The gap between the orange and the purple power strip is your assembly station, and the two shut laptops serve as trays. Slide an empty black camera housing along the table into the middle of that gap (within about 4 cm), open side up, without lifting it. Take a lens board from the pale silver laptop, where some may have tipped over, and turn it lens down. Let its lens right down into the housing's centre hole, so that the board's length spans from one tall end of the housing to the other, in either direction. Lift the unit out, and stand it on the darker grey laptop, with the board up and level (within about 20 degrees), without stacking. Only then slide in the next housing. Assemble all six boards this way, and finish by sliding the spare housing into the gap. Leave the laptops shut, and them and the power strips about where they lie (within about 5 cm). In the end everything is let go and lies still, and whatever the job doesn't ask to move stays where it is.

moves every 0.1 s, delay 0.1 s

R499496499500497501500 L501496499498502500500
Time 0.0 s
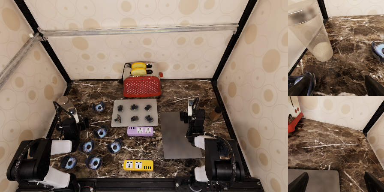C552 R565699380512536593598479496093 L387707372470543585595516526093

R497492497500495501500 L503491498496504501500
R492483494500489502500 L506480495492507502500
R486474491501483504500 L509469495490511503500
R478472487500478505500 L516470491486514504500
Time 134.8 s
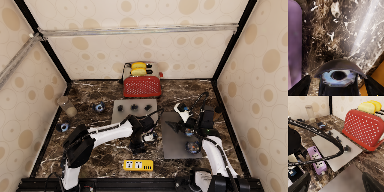C552 R528678355423532555559501581086 L483717331500600500525500403092

L478441534510481489500
L475447538510479489500
L476460539510480489500
L478470539510481489500
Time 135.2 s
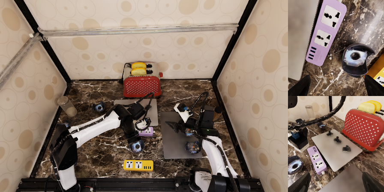C552 R528678355423532555559501581086 L476701342509599509542504409092

L483477534509484490500
L485482535509485490500
L484486537510485489500
L484488537510485489500
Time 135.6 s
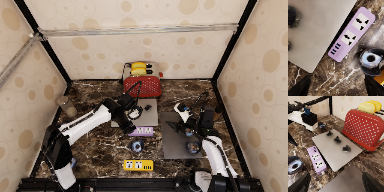C552 R528678355423532555559501581086 L469696353513598517556507418092

L483488539511485488500
L484487541511485488500
L485487540511486488500
L485490541512485488500
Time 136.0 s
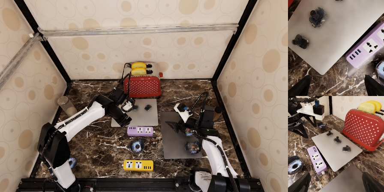C552 R528678355423532555559501581086 L462695365516595527569508428092

L485495541512485487500
L488497536511486488500
L489502537512486487500
L491507538512485487500
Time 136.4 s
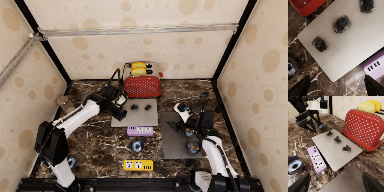C552 R528678355423532555559501581086 L456696374518592535578509438092

L492511535511486487500
L493512534511487488500
L496513530510489489500
L497513525508491490500
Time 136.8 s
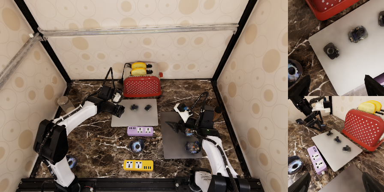C552 R528678355423532555559501581086 L450701384519587546587506452092

L499509522508492491500
L499506520507494492500
L500504516506495493500
L500504514505496494500
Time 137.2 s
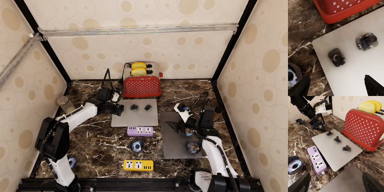C552 R528678355423532555559501581086 L449704389520583552591504458092

L499505511504496494500
L499507511504496495500
L498508510504496495500
L499507510504496495500
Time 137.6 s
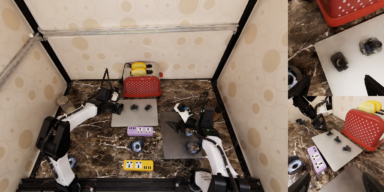C552 R528678355423532555559501581086 L448705391520582554592503461092

L499504508503497496500
L500502507503498496500
L500500505503498497500
L501500505503498497500
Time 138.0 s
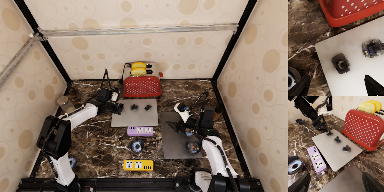C552 R528678355423532555559501581086 L448707392520581555593502463092

L501501504502498497500
L501501504502499497500
L500501503502499498500
L500501502
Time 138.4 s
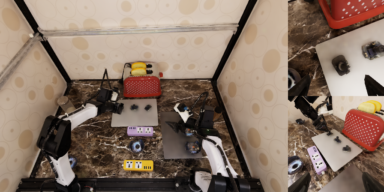C552 R528678355423532555559501581086 L448706393521580557593501464092

hold
hold
hold
hold
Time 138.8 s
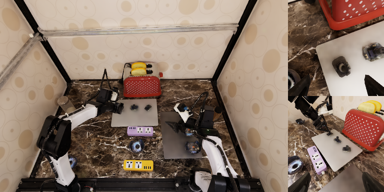C552 R528678355423532555559501581086 L448707394521579558593501464092

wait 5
L503504500499500500491
L506507500499501500491
L509512503499501499482
L512513505500501499482
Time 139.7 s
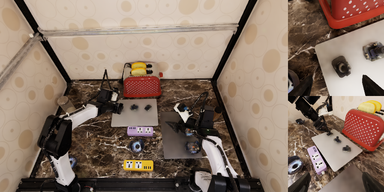C552 R528678355423532555559501581086 L448709394521580557593500464081

L512509506501501499482
L511506507502501499482
L512501508503501499482
L512500508503501498488
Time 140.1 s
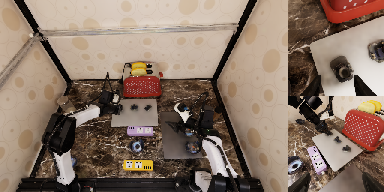C552 R528678355423532555559501581086 L448715394521581555594500465053

L512500508503501499495
L511498508503501499500
L511497509503501499500
L511497509504501499500
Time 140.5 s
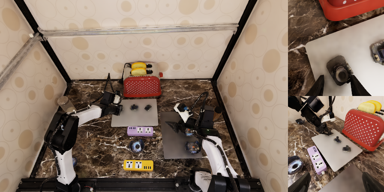C552 R528678355423532555559501581086 L449718395521582554594500465045

L511494510504501498500
L510494507503501499500
L509494505
L508494504
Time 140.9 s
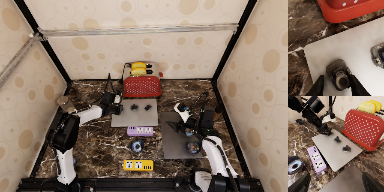C552 R528678355423532555559501581086 L450718396521581555594499465045

L508494504
L508494504
L507494503
L504495502
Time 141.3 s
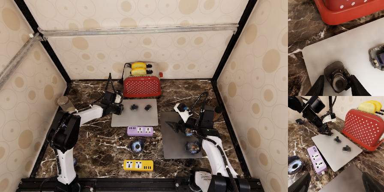C552 R528678355423532555559501581086 L451718397522580555593499464045

L501496502
L499498501
hold
hold
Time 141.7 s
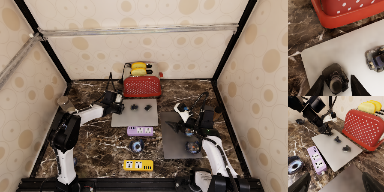C552 R528678355423532555559501581086 L452717397523580556593499463045

hold
R499500500500500500491 L499500500500500500491
R499500500500500500491 L499500500500500500491
R500500500500501500492 L499500500500500500482
L499500500500500500482
R498500499501501500500 L500500500500500500482
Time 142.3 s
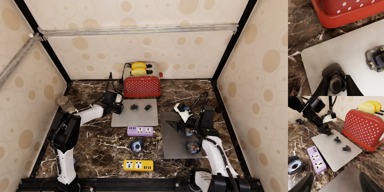C552 R528678355423532555559501581077 L452717397523580556593499463030

R495500498502501500500 L500500500500500500486
R492500497503501500500 L500495500500500499487
R491502496503502500500 L499490500499500498488
R489502496504503500500 L501479498495500495492
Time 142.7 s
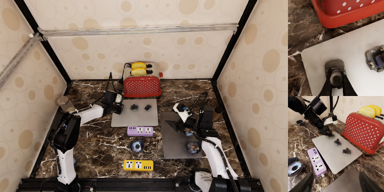C552 R526676355422529556558498582076 L452717397523580556593499463018

R486501496506505499500 L503469496491500491492
R483499496508505499500 L506462490486500486492
R483497497509507499500 L506461481482500483490
R484496499511508500500 L509463470479500481490
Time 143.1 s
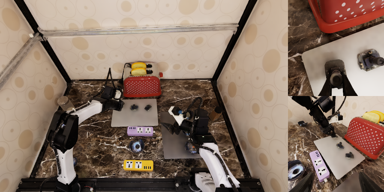C552 R520676352422526557557493582076 L454710398529582549593489464018

R483495500511509500500 L513463463477500480490
R483494501512509500500 L515463460477501479490
R483493502513510500500 L516461460477501479490
R485492502514511500500 L515461460477500479490
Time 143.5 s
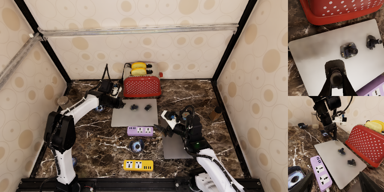C552 R511674349422520559557484580076 L458702391543584532589467469018

R485492502514511500500 L515459460476500478490
R486490503514512501500 L516458460476500478490
R487489504515512501500 L516457460477500478490
R487491504515512501500 L516456460477500478490
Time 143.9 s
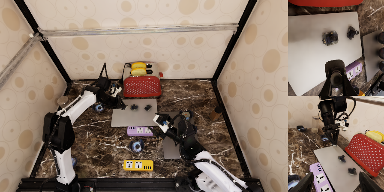C552 R502672346423512563558474577076 L463694382558580515581445480018

R487492504515512501500 L516455460477500477490
R487490503515512501500 L516453461477500477490
R487488502516512501500 L515452462477500477490
R489487504516512501500 L515451462477500476490
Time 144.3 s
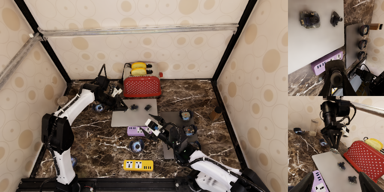C552 R493671345425505566560465572076 L468685373572570499570428495018

R490487505515511501500 L515450462477500476490
R491487506514511502500 L515451463478499477490
R489484505514510503500 L514454464478500478490
R485481511513509503500 L511463468482500482490
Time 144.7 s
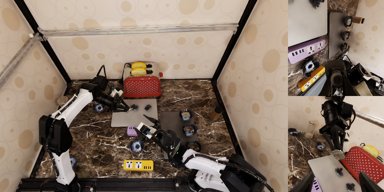C552 R487671344427500569562457565076 L472676366582556489557418509018

R484478517512509504500 L508471475486501485490
R487475518511508505500 L506478480490501489490
R490478517508506505500 L505482485494501491490
R494482514506505504500 L503485488496502493490
